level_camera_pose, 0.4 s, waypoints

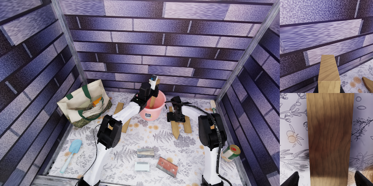R 263 864 562, 1 97 25, 100 0 -4, 79. L 122 635 707, 53 12 84, 84 -1 -54, 18. Camera 885, 0 71 70, 100 -1 0
R566716391501597525600500496079 L531659427553512584584499446018

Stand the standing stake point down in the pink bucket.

R566716390501597524600500496075 L531659427554512583584499446000
